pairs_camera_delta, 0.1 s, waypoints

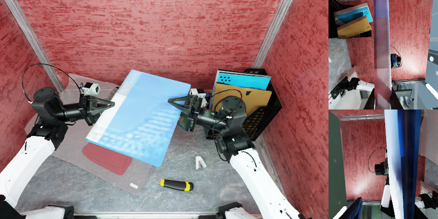R 24 -5 615, -95 -27 18, -4 64 77, 56. L -176 -9 644, 98 -15 12, 1 -57 -82, 20. Camera 872, 1 -64 -77

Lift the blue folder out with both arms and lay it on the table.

R: position x=+10 y=+14 z=+6 rotation rx=+1.0 ry=+0.5 rz=-2.5 grip=+1 | L: position x=-1 y=-3 z=+1 rotation rx=-3.9 ry=+0.0 rz=-0.9 grip=-11
